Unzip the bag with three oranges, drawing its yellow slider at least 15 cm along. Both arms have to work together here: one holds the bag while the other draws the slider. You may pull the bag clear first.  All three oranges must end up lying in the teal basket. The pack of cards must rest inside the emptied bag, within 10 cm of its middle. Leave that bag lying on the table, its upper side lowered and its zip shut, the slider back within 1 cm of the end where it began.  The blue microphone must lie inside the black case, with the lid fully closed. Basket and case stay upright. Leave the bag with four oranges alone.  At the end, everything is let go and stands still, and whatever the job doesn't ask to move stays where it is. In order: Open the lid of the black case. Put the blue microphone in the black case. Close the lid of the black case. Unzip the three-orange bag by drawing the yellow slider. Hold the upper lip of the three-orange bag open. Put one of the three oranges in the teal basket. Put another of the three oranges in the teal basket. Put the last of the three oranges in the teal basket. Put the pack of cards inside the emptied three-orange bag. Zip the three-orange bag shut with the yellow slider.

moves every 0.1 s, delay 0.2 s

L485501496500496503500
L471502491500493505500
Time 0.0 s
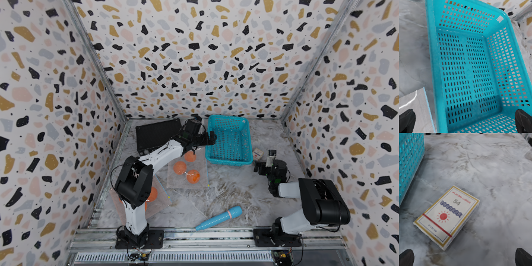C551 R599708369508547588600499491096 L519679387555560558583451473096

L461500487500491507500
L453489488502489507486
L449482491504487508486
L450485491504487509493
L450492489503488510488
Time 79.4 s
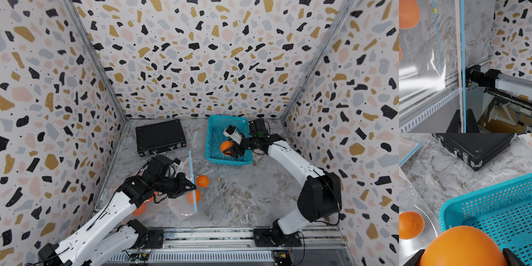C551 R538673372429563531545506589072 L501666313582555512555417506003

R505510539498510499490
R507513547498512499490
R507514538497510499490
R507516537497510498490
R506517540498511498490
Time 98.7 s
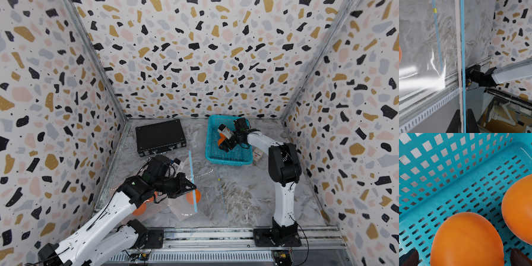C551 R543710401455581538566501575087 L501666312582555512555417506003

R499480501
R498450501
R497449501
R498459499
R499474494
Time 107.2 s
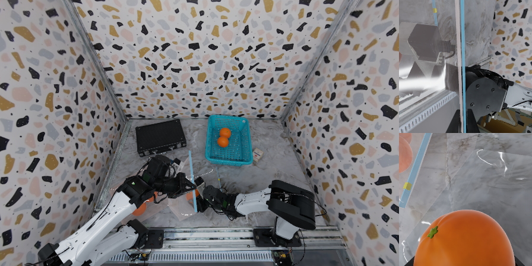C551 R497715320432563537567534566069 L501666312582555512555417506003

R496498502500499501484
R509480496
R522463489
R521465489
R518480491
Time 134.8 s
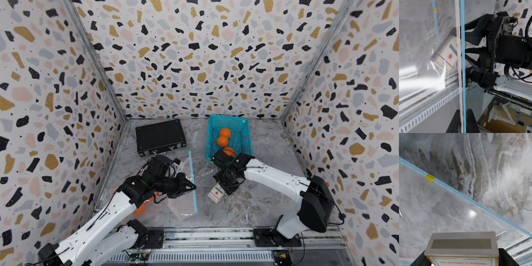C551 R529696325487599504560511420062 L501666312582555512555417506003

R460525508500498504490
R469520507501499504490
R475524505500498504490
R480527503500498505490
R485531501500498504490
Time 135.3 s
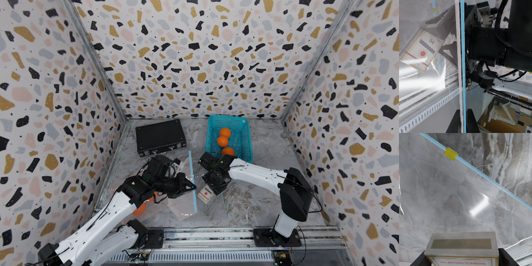C551 R518704327485599504562512422062 L501666312582555512555417506003

R490535499499499503490
R494531497
R493525498
R493518499
R494514498
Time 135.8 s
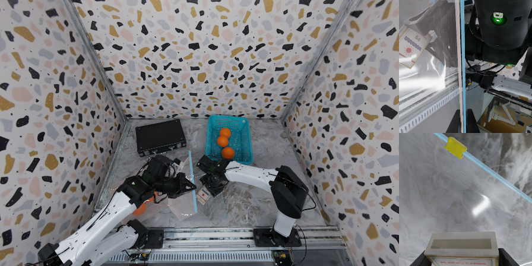C551 R516712327483598503562513422062 L501666312582555512555417506003

R496513497499499500516
R498512496499499499516
R499513495498499499513
R499513495
R500512495
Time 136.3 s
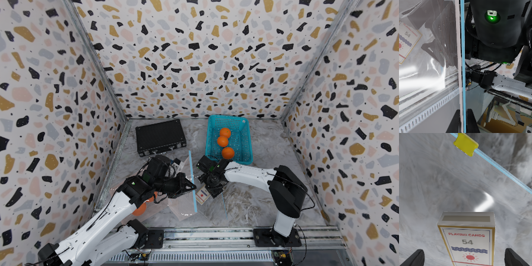C551 R515712328481598504561515423076 L501666312582555512555417506003

R501508496
R500481498
R500455499
R499456501
R499464501
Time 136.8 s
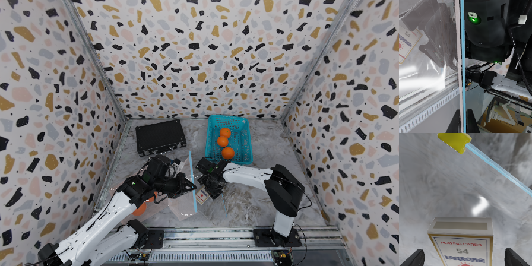C551 R515713327483599502562512423076 L501666312582555512555417506003

R504479497
R505488496
R502488498
R501488500
R500488501
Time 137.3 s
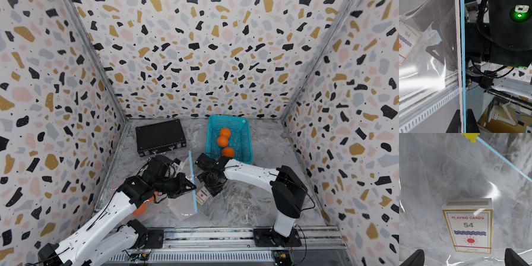C551 R514707327483599502562512423076 L501666312582555512555417506003

R498489502
R498493502
R499498501
hold
hold
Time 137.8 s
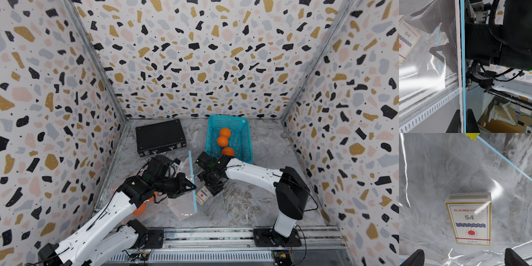C551 R514704327482598503562514423076 L501666312582555512555417506003

hold
R513496495505495498500
R526491490510490497500
R527492489511490497500
R529491495514486496489
R530494502515484494489
R535497505517481492486
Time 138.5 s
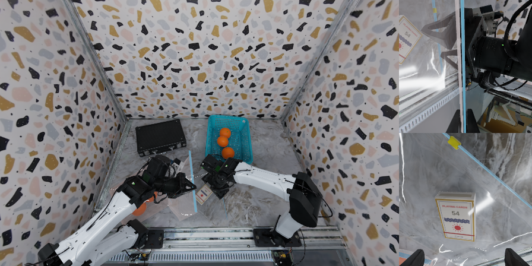C551 R521699323481598509568520430072 L501666312582555512555417506003

R536496508518479492492
R535496512519478492489
R534497515519478492493
R533500517519478491490
R532501517519478492493
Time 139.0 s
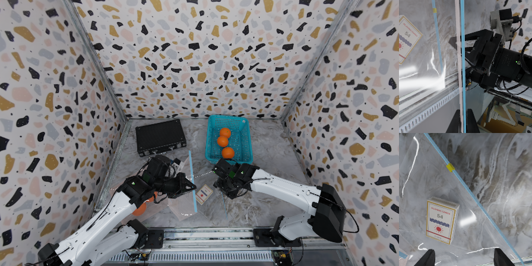C551 R534695323483596523584526453053 L501666312582555512555417506003

R531502517519477492491
R529502518519477492494
R527502518519476492491
R526503518519476493494
R526504517519475493492
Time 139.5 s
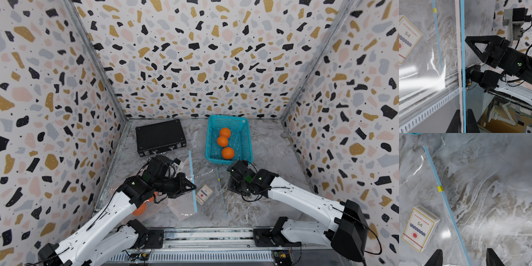C551 R547695326482591537595526481039 L501666312582555512555417506003

R524503516519475493495
R521503515518474494494
R519503515518473494500
R518503514518473495500
R516502513518472495500
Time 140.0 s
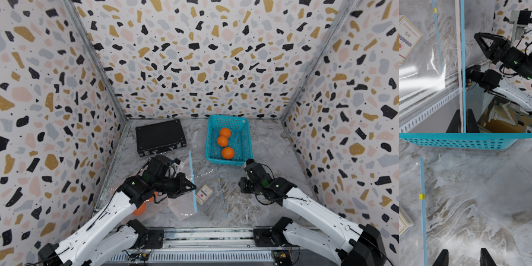C551 R560696330478584549597520510029 L501666312582555512555417506003

R514501513518471495500
R513501513518470495500
R512501512518469495500
R511500511519469496500
R502499508515474498500 L507504501500500504498
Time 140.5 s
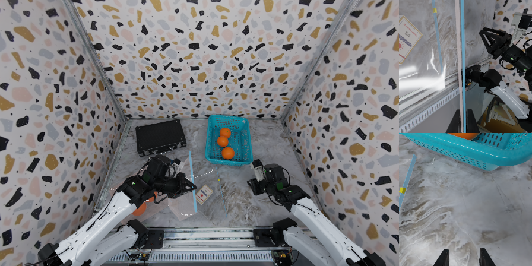C551 R571697334470577556592509537029 L501666312582555512555417506003

R494498506512480499500 L515508501500500508498
R488497504508486500500 L525515504499500515498
R491499504506491501500 L531518508498498520498
R494501504504495501500 L521513509499496516498
R495501504503496501500 L519517510500495517498
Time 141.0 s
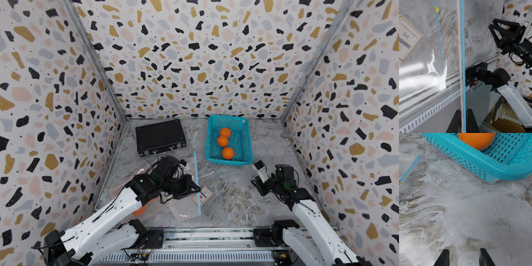C551 R573697335461573557584503554029 L509671311575565507565424505003

R496501503502498501500 L519520509501496519498
R497500502 L515517509501496516498
R499500501 L516523508500496518498
R500501500 L515525508500496520498
L512521508500496517498
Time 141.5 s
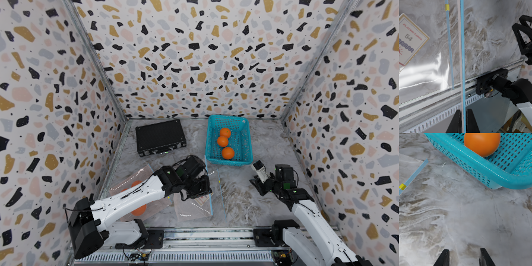C551 R571697336459570558582501557029 L519678312561579506579439506003

L512528506500497519498
L511530505500497521498
L508523505500497518498
L507529505500498520498
L505532504500498522498
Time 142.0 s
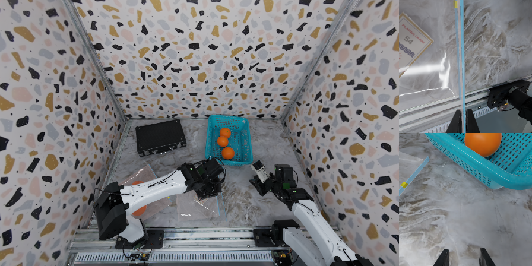C551 R571697336458570558582502557029 L528688314542591505590458507003

L503525504500498518498
L502533502499498521498
L500534502499498522498
L499527503500498519498
L496535501499499522498
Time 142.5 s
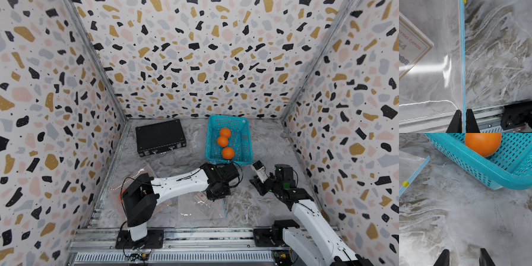C551 R571697336458570558582502557029 L533698315523597504597476509003

L493536500499500524498
L493529501499499520498
L489529499499500520498
L486523498499500519498
L488515499500500515520
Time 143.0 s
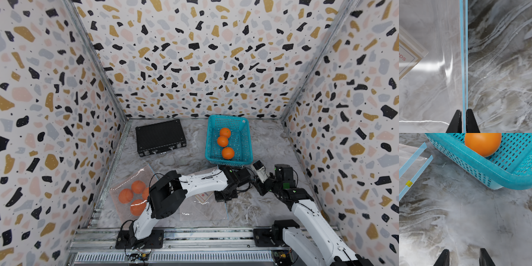C551 R571697336458570558582502557029 L536711316504600503599495509003

L487511499500500512520
L485506498500500509515
L487503500501500508500
L488503501501500507500
L488503501501501507500
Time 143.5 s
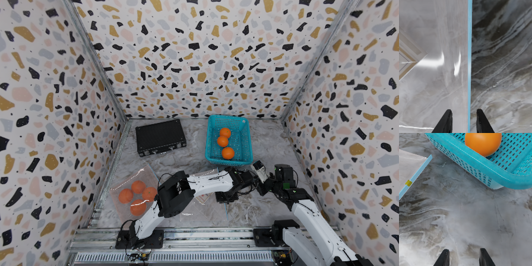C551 R571697336458570558582502557029 L536714315498600501599502510022

L491496500501501506500
L494489500501501505500
L496485500500501504500
L497485499
L496488498
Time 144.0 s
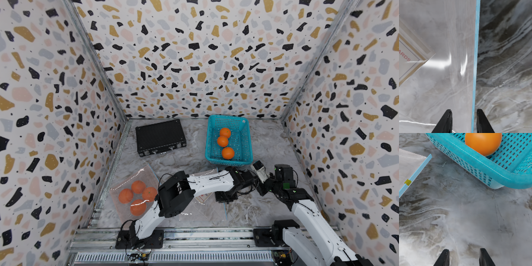C551 R571697336458571557582502557029 L535712316494600503599506510022

L496491498
L497492498
L498492499
L498493498
L498494498
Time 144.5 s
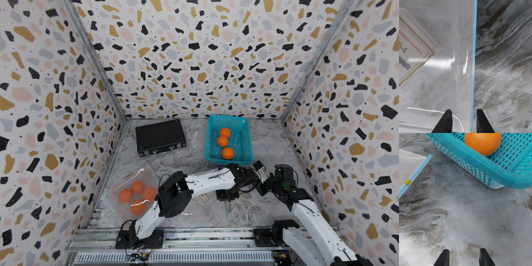C551 R571697336459571558582502557029 L535707316493600502599507509022

L498497499
L498499499
hold
hold
hold
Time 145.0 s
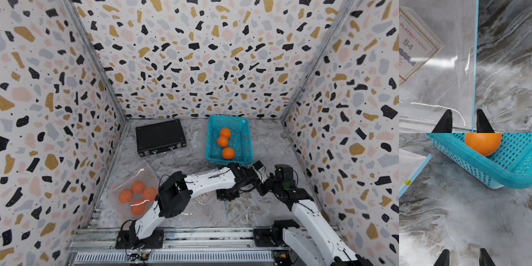C551 R571697336459571558582502557029 L534705315492600502599508509022

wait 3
L500486500502504499500
L500470501504508497500
L500470501504508497500
L498465502507513495500
L495459503509518492500
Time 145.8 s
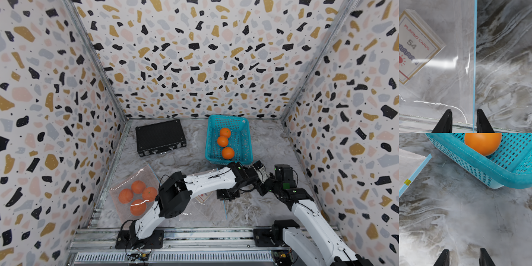C551 R571697336459571558582502557029 L535702315491600504599508506022

L492455504512523490500
L490456506513525489500
L489465509513526489500
L489474511513527489500
R485503500498506502500 L487481512513526489500
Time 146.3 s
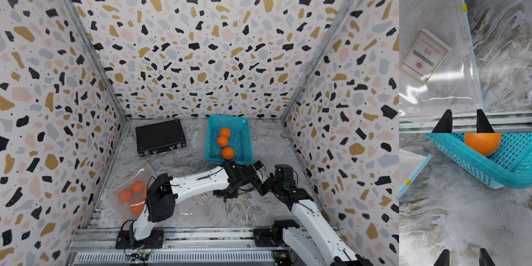C551 R571697336459571558582502557029 L531690316501599515598502483022

R470505499496513504500 L486483513514526488500
R471504500497514505500 L492484515512520488500
R474500506498521506500 L492486515512519487500
R475499511498527507500 L491489515512520487500
R474498510499524506500 L490491513511518488500
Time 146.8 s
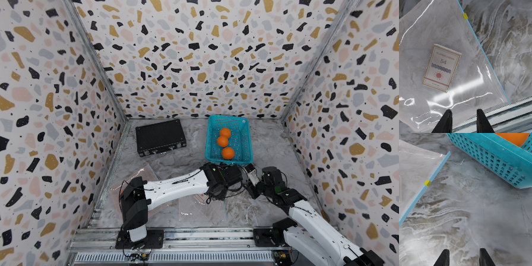C551 R562700333460573556585507552029 L522687317513596523590498456022

R472496511499526507500 L490490512511518487500
R469490515501528508500 L492490512511520486500
R465483517503525509500 L491493509509519487500
R462483517503525510500 L491494509509520487500
R461486515503526510500 L493495508510521486500
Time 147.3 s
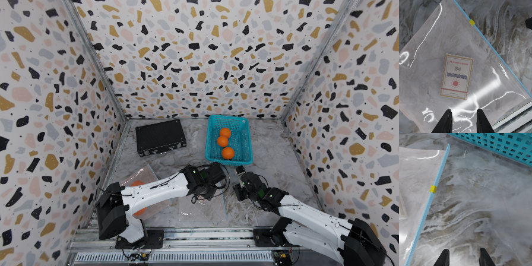C551 R548705330471578555594512533029 L512688320523593528580498440022

R459490512502525510500 L492497506510521486500
R472489512503519509500 L491498506511524485500
R487488513504514507500 L492498507513526484500
R496487512505509505500 L495500506514529483500
R496488510505506503500 L501499505516531482500
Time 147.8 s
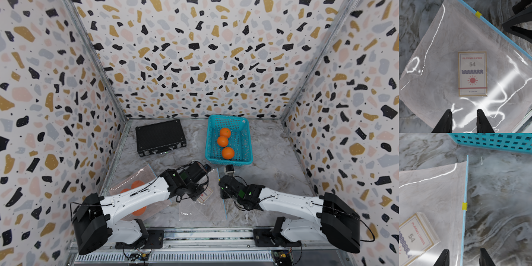C551 R536705331479578559598518512029 L501693322536589529566498425022

R495488510505504503500 L510502504514525484500
R495488509505503502500 L515502503512519486500
R495491507504502502500 L518501503509514488500
R497495505 L516500505508509489500
R498499502 L512502504506507490500
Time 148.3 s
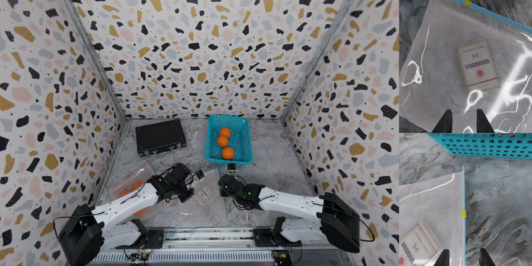C551 R536702334480575563598520507029 L498699323549583526547499412022

L509505502504505492500
L506508500502504494500
L504511499501504495500
L502514497500504496500
L500515496500503498500
